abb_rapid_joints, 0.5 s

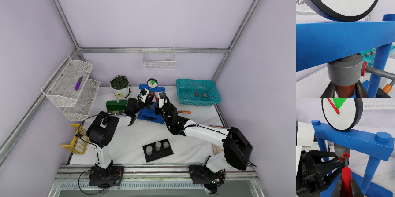R joints 48 88 55 19 29 7, 371 -13 245, 93 30 -21, 31 -95 0, 14. L joints -25 108 53 57 18 0, 449 27 208, 72 -70 3, -70 -72 0, 28. Camera -117 57 869, 63 -1 -77, -1 -100 0
T_ROB_R: MoveAbsJ [48.1,87.6,55.4,18.8,29.4,7.0], vmax, fine, tool0;
T_ROB_R: g_MoveTo 14.4;
T_ROB_L: MoveAbsJ [-25.2,108.2,52.9,57.4,18.4,-0.4], vmax, fine, tool0;
T_ROB_L: g_MoveTo 27.7;

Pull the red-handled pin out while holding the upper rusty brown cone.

T_ROB_R: MoveAbsJ [48.6,88.8,55.5,20.7,30.9,7.6], vmax, fine, tool0;
T_ROB_R: g_MoveTo 0.0;
T_ROB_L: g_MoveTo 19.2;
